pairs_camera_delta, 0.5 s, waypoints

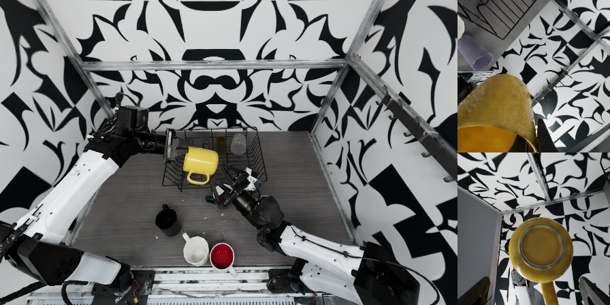R -32 69 579, -68 -70 23, -36 59 72, 94. L -109 -15 586, 92 8 39, 14 -98 -11, 7. Camera 802, 1 -62 -78

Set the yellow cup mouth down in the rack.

R: position x=-31 y=-28 z=+18 rotation rx=-2.4 ry=+1.2 rz=-0.4 grip=+1 | L: position x=+0 y=+0 z=+0 grip=-7
